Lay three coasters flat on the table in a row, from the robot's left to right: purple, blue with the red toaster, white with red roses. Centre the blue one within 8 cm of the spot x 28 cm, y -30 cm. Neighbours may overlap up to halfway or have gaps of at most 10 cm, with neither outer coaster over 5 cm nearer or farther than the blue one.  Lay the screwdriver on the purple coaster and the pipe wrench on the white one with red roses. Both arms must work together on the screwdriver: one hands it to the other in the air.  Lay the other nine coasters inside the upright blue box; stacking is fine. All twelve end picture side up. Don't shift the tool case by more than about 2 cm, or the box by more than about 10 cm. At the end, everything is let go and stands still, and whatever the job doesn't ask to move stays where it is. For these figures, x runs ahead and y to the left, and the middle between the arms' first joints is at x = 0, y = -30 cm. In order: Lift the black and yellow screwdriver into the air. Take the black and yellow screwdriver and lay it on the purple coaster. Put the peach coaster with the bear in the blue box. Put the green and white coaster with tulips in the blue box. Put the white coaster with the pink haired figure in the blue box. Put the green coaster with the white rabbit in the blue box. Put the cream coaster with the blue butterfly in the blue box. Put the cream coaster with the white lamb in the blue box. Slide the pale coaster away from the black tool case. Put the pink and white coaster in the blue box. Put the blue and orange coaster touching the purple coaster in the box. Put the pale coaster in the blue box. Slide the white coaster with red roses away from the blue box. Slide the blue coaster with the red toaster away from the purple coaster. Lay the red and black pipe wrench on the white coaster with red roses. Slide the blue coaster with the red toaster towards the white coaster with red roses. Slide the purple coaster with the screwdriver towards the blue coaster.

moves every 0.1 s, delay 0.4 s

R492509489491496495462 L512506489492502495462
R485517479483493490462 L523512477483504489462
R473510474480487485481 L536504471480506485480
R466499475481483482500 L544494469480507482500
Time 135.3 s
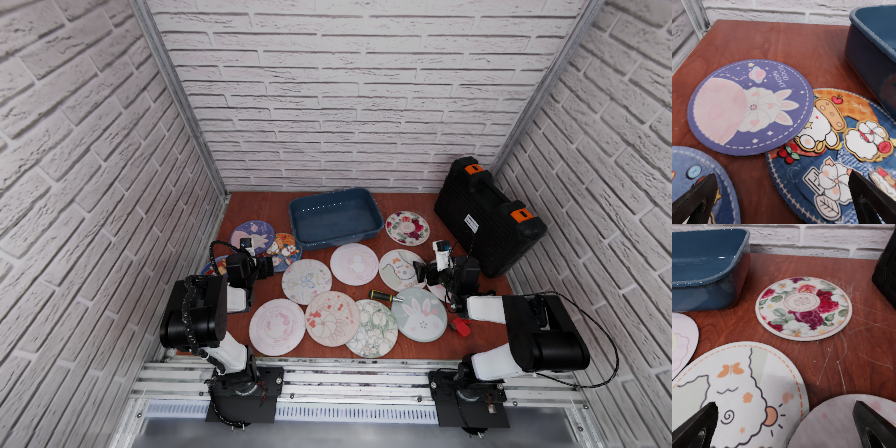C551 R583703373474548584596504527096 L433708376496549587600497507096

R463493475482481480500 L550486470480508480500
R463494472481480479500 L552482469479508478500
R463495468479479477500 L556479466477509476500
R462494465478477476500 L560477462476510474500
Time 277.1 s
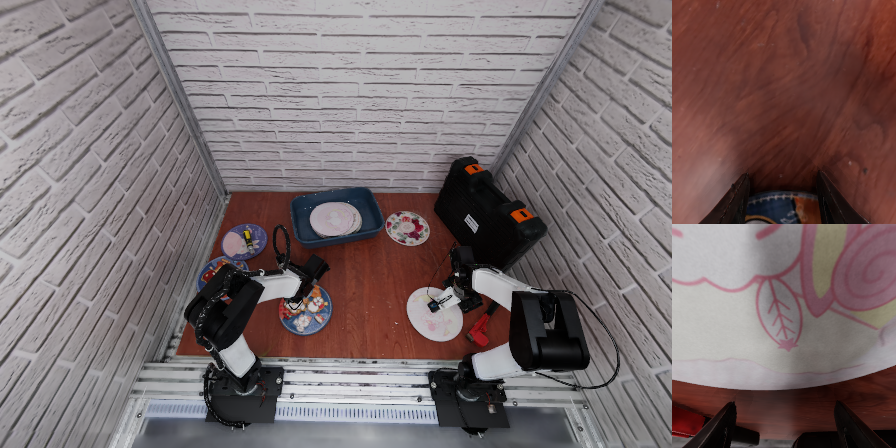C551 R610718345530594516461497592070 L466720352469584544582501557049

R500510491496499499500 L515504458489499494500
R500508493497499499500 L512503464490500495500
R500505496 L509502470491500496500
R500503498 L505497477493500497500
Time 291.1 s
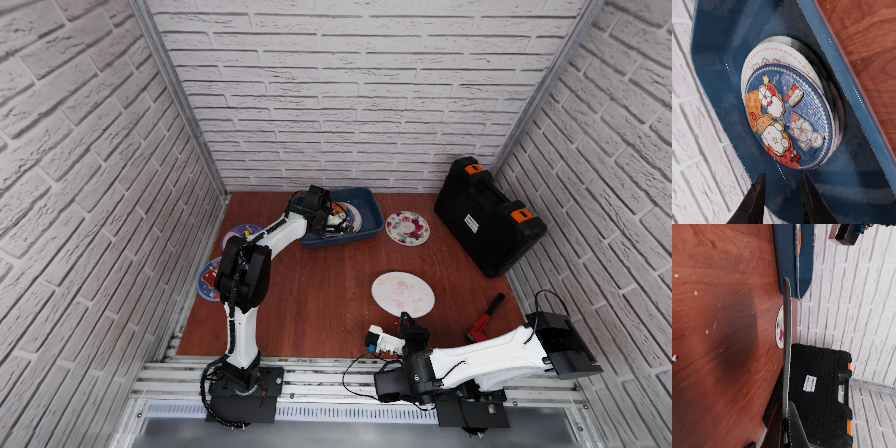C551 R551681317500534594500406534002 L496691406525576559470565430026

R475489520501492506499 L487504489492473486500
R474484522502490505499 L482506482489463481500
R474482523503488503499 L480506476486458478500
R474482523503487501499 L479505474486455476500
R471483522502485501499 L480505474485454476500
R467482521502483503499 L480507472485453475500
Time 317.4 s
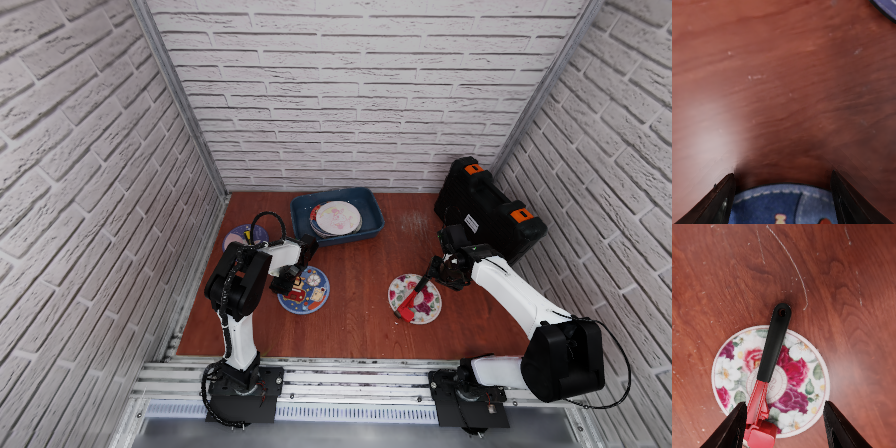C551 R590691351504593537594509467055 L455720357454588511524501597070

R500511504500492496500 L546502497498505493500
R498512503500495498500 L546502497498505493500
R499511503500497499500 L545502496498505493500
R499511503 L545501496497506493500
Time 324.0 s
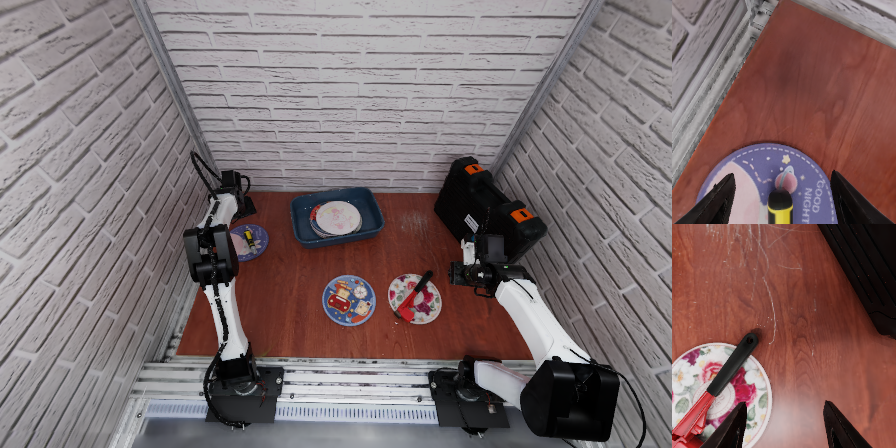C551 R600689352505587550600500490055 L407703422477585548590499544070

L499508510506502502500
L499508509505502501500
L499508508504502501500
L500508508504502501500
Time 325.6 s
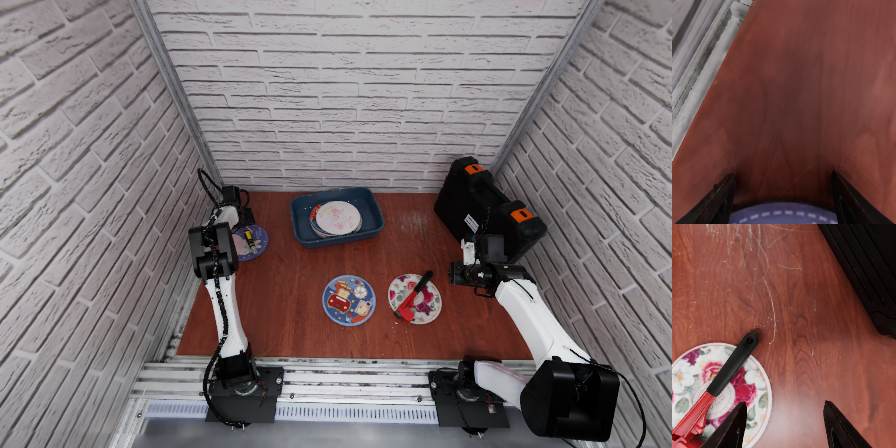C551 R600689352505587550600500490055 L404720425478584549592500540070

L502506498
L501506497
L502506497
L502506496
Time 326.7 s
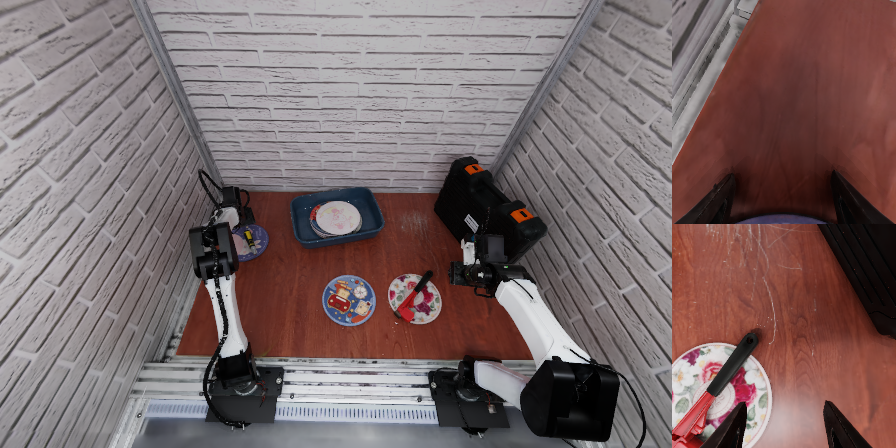C551 R600689352505587550600500490055 L404720427477581554592500539070

L512517452488490496500
L513516451488488496500
L515516448489487496500
L516516446489487496500
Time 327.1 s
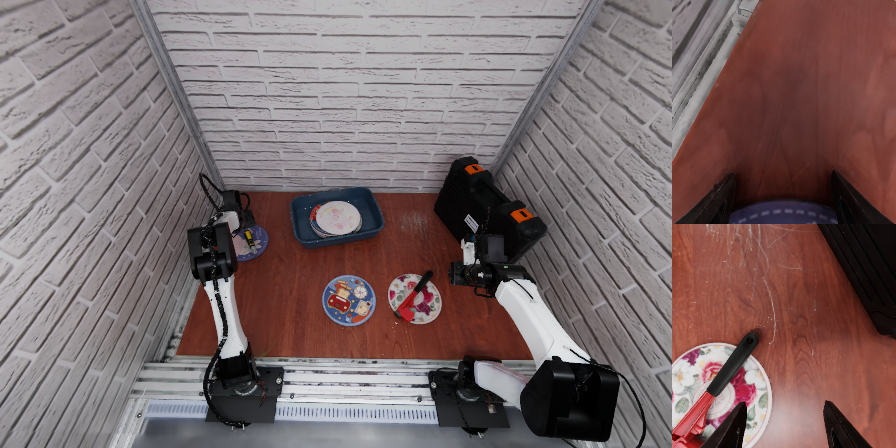C551 R600689352505587550600500490055 L405720423476580555592500540070

L517516446489487496500
L517515446489488496500
L518515447489488496500
L519515446488488496500
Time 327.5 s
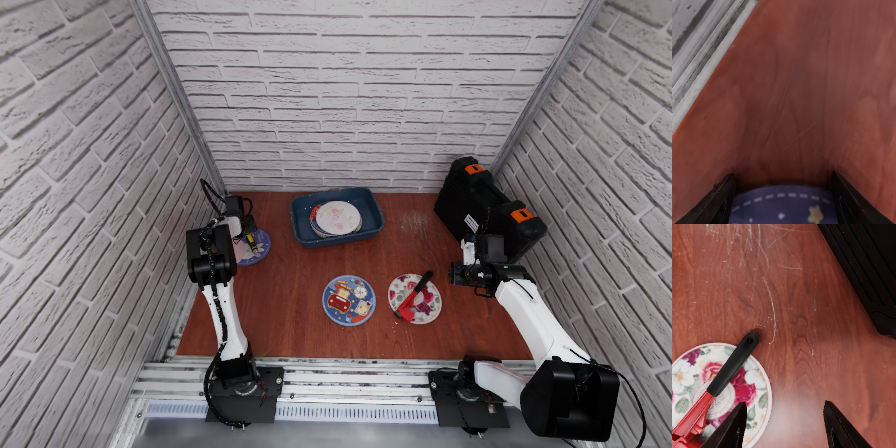C551 R600689352505587550600500490055 L407720414472580552588500548070

L519515446488489496500
L520514446489489496500
L521514445489489496500
L521513446489489496500
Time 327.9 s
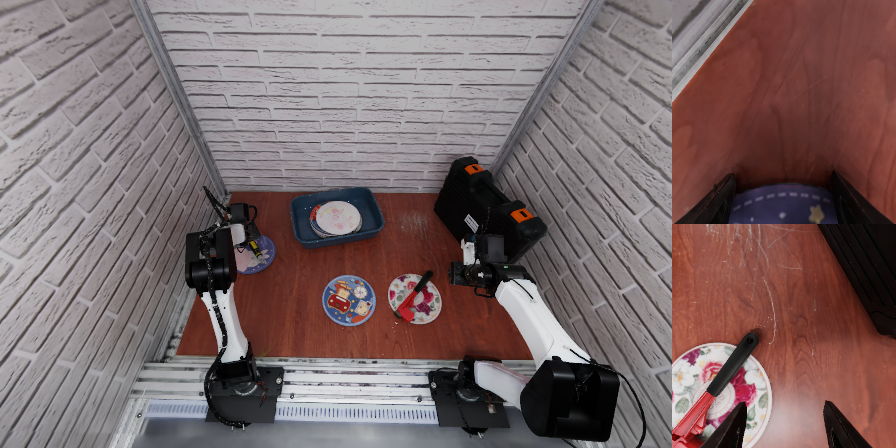C551 R600689352505587550600500490055 L412720405468581550583500555070

L522513447489490496500
L522513447489490496500
L524512447489491496500
L524512447489492496500
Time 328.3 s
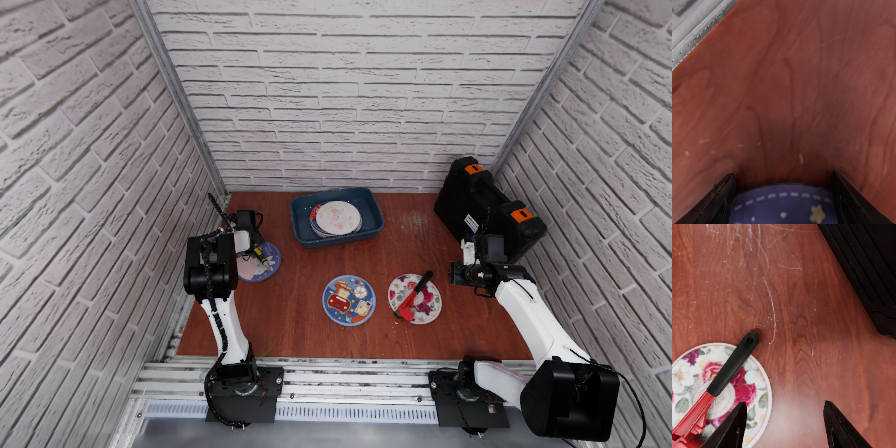C551 R600689352505587550600500490055 L417720396464581547579499562070

L526512447489494495500
L526512447489494495500
L527512447488495494500
L527511448487495494500
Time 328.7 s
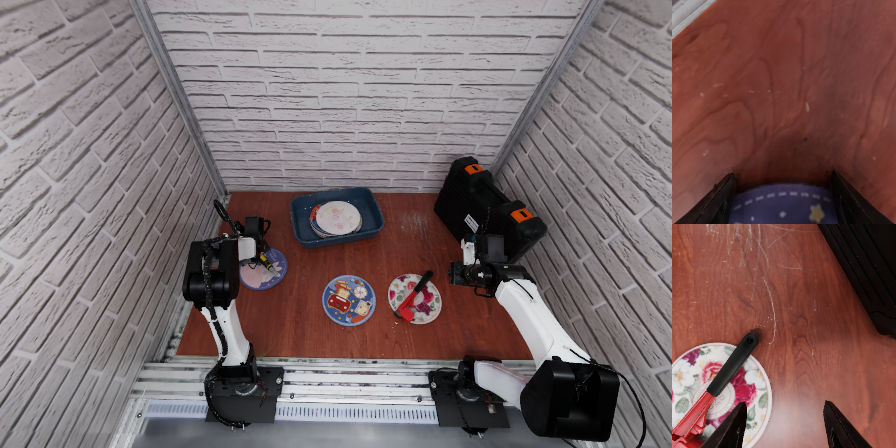C551 R600689352505587550600500490055 L423720387462581544575499566070

L528511448486496493500
L528511448486496492500
L527510449486496492500
L527510450486496492500
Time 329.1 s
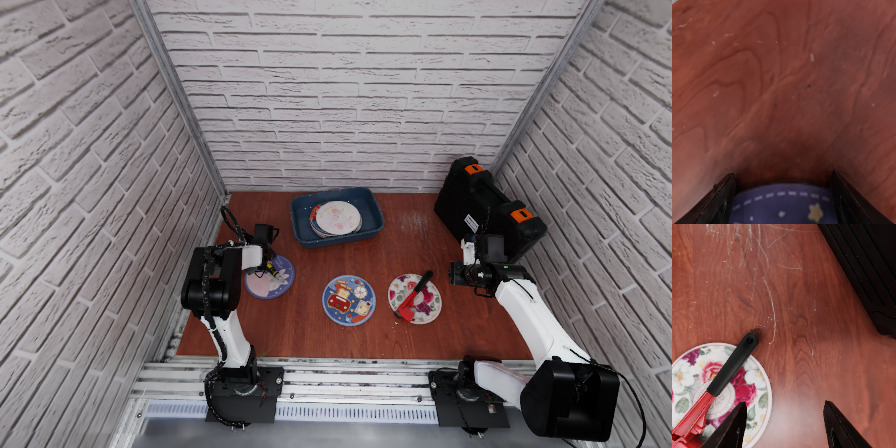C551 R600689352505587550600500490055 L429720379461582542573499569070

L528509451487497492500
L528508452488497491500
L524507457489498492500
L518506464490498493500
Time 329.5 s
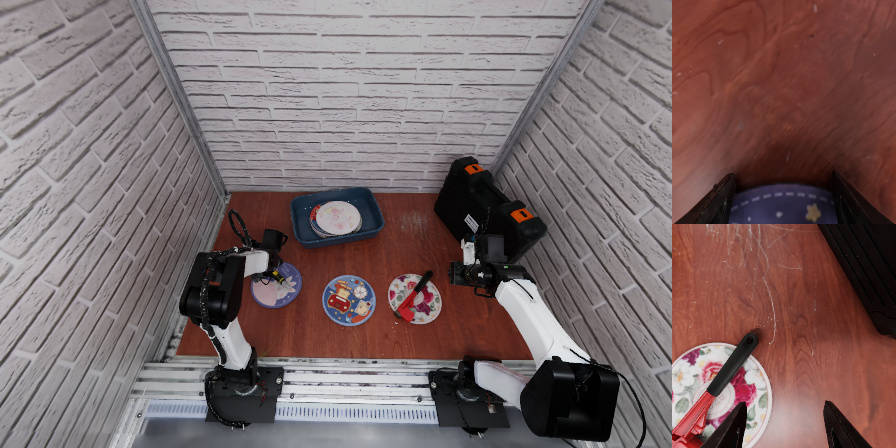C551 R600689352505587550600500490055 L436720371462585538571500570070

L512501473492498495500
L507495479494498496500
L505490479493498496500
L503484480493498497500
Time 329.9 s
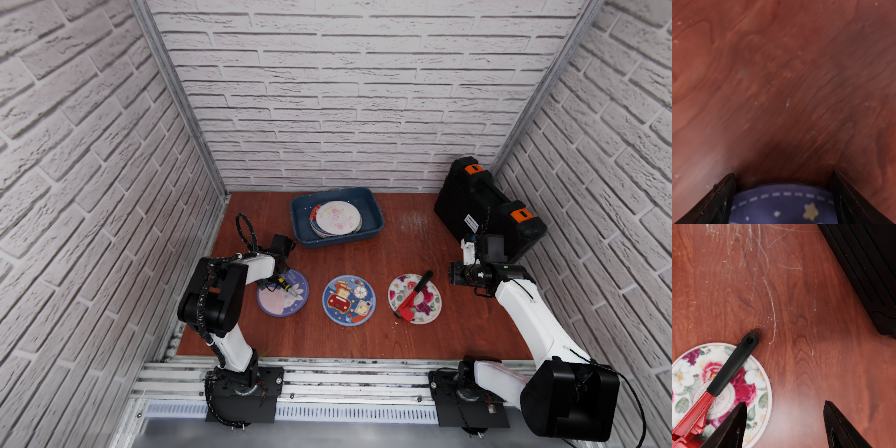C551 R600689352505587550600500490055 L443720365465587535571500570070

L502471482493499498500
L500459487495500500500
L498448502501500500500
L495440518509500500500
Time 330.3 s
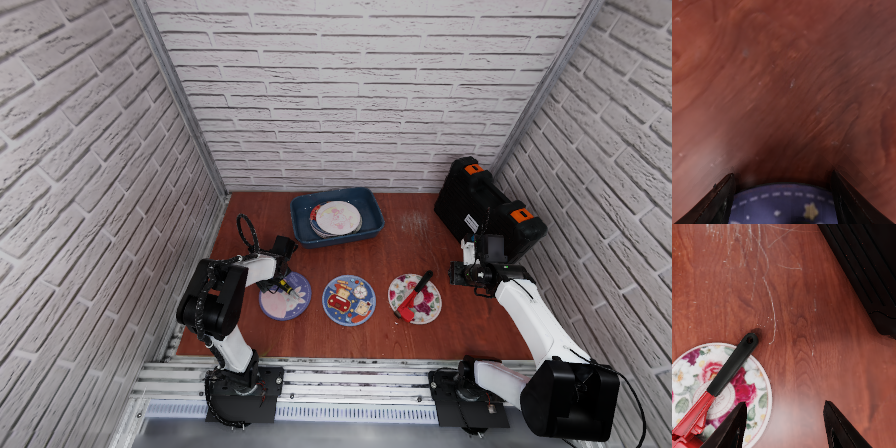C551 R600689352505587550600500490055 L444720361467589531570501571070

L495451520510499500500
L495463514508500501500
L495474508506499501500
L496476507506499501500
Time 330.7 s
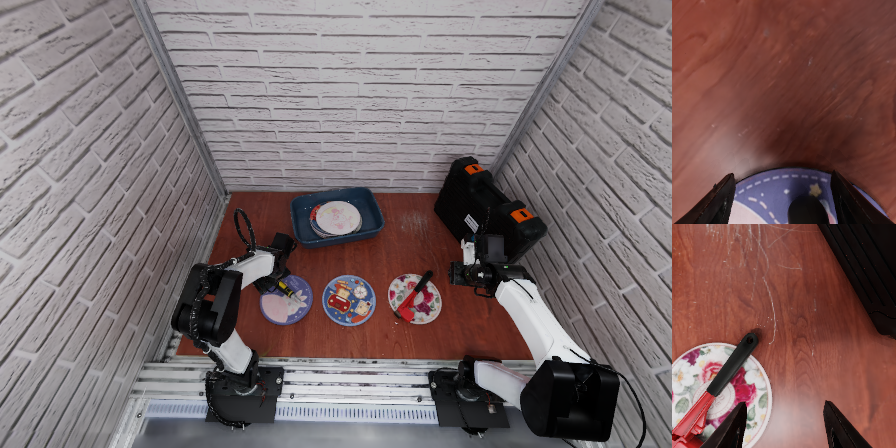C551 R600689352505587550600500490055 L445713358469592525571505571070

L496475509508499501500
L496475510508499501500
L497477510508499501500
L497483509506500502500
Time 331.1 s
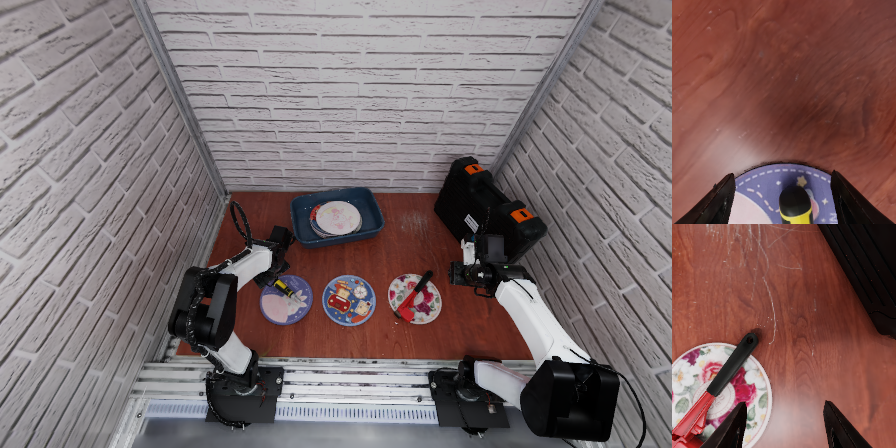C551 R600689352505587550600500490055 L445710359470592525571504570070

L497492504503500502500
L497499500
hold
hold
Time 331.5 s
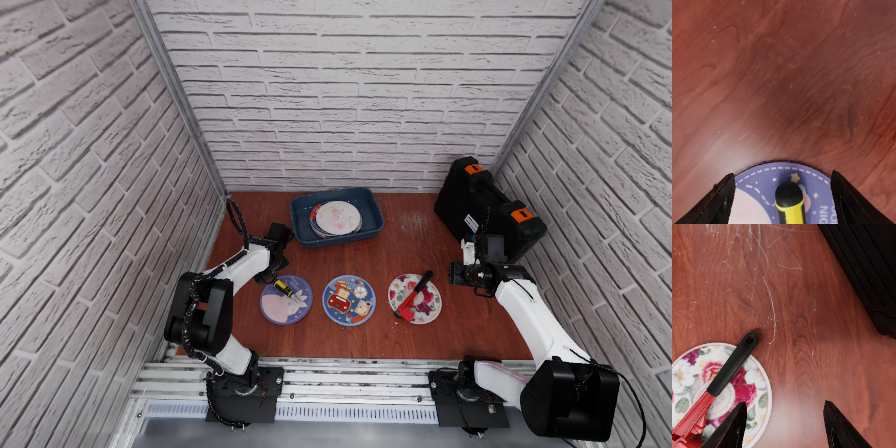C551 R600689352505587550600500490055 L445704362470590531571499571070

hold
hold
hold
L490493496498501500490
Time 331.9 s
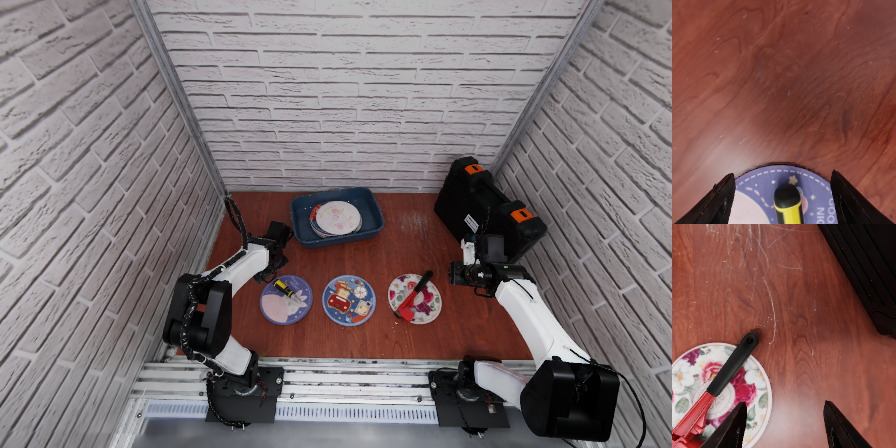C551 R600689352505587550600500490055 L444703362469590532571500571070

L481486492495503500490
L466472491496503499494
L459460494497503498500
L467463500500503498500
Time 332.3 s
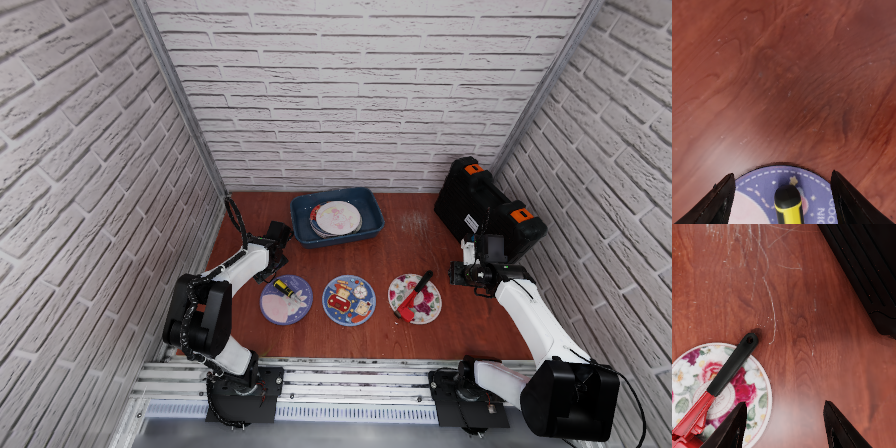C551 R600689352505587550600500490055 L443703362468589532571500571066

L479472504502503499500
L495490502499504498500
L503499501498504498500
L506500502499503497500
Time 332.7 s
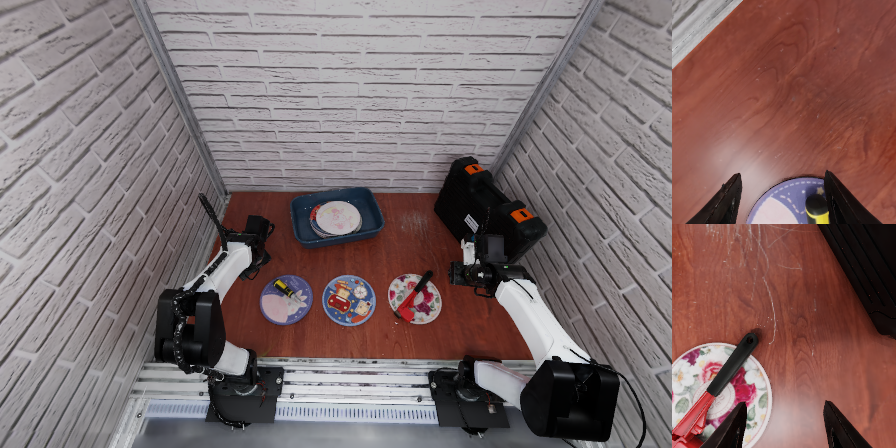C551 R600689352505587550600500490055 L428692361466589530567501574060

L505500504500502497500
L505500504500502497500
L505499504501501497500
L504499504
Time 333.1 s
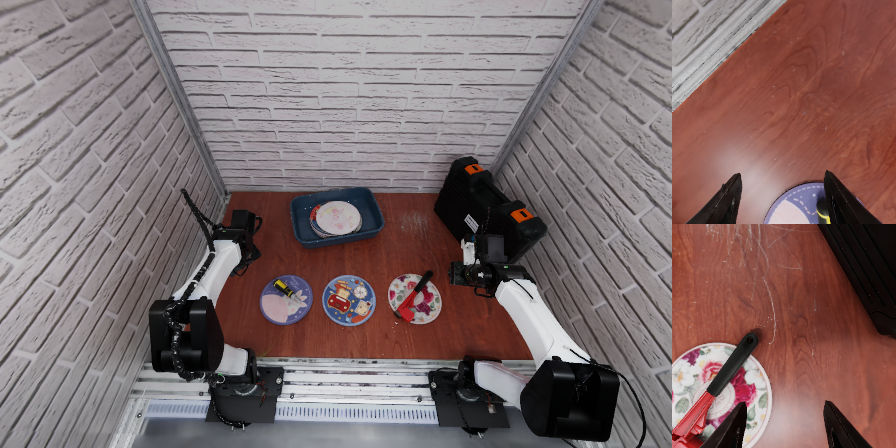C551 R600689352505587550600500490055 L426689360466589530569502572060

L503500503
L502501502
L501502501
L501502501
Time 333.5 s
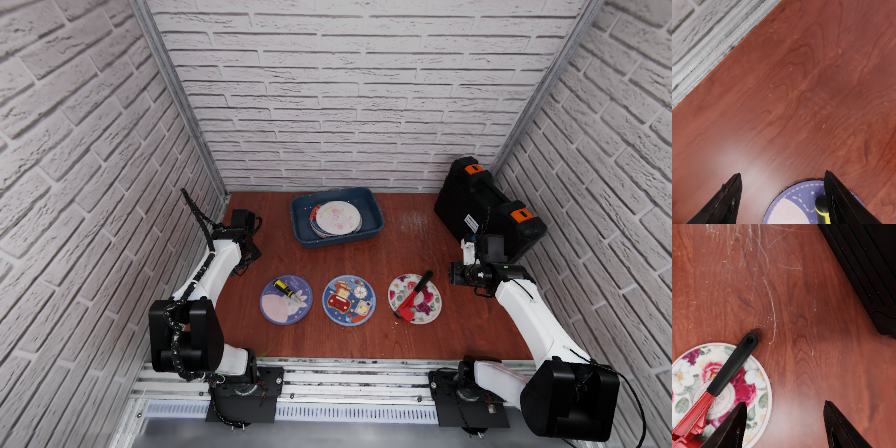C551 R600689352505587550600500490055 L427689360468589531570501571060

hold
hold
hold
hold
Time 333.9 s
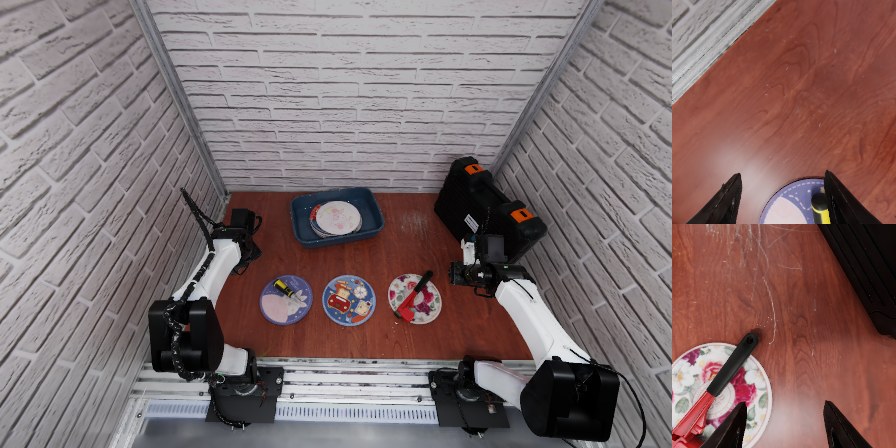C551 R600689352505587550600500490055 L427689361469590531571500571060

hold
hold
hold
hold
hold
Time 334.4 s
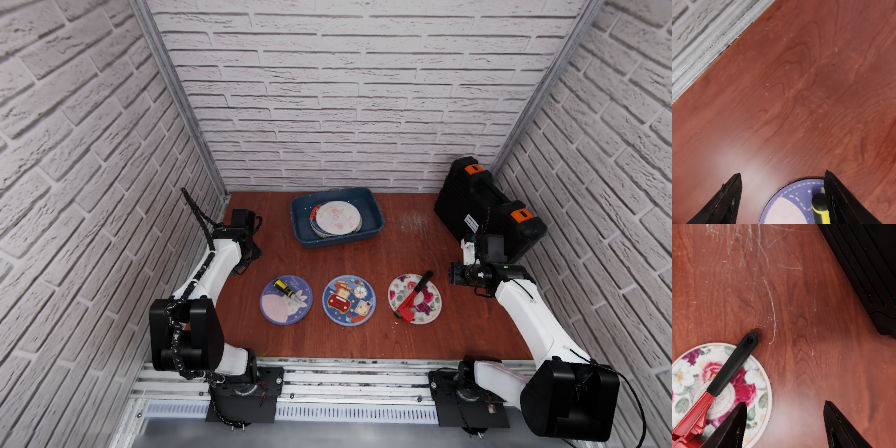C551 R600689352505587550600500490055 L427689361469590531570500571060

hold
hold
hold
hold
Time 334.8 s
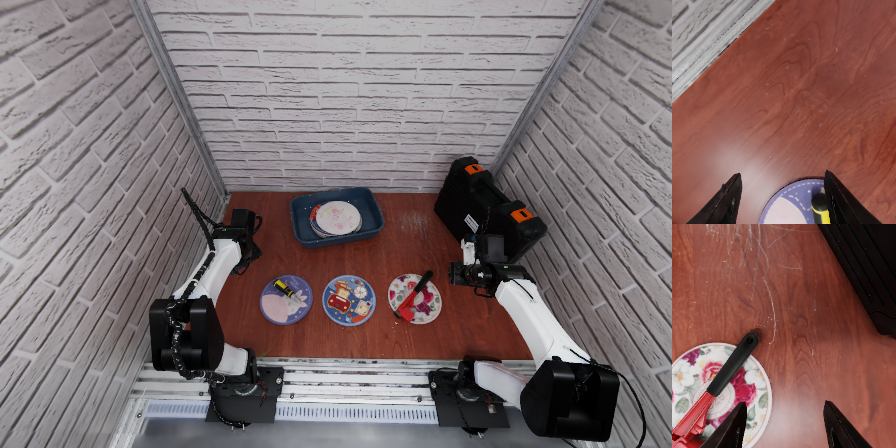C551 R600689352505587550600500490055 L427689361469590531570500571060

hold
hold
hold
hold
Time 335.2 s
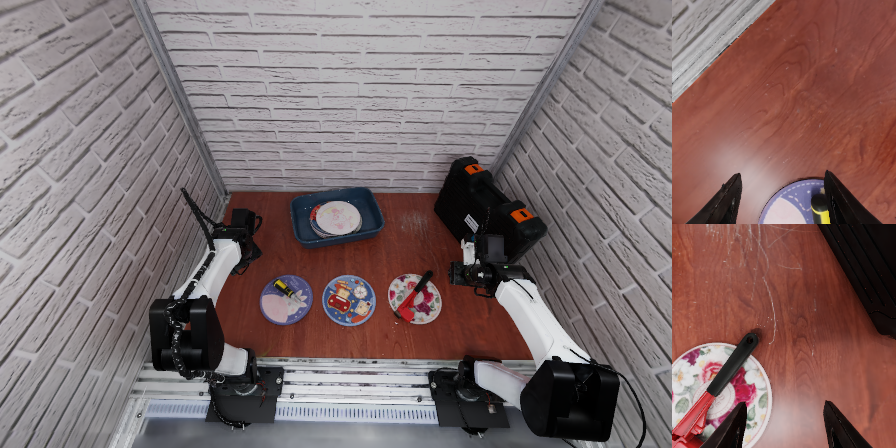C551 R600689352505587550600500490055 L427689361469590531570500571060

done
